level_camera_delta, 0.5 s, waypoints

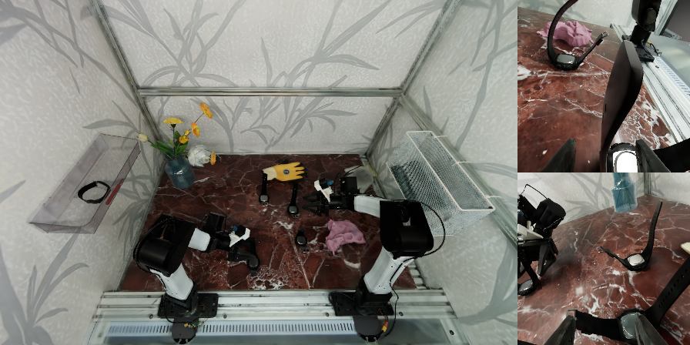R 201 763 472, -96 24 14, 20 25 95, 49. L -22 827 297, 96 25 -15, -9 -23 -97, 49. Camera 880, 0 77 64, 100 0 0

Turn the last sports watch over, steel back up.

R500500500500500500501 L489498499499500500501
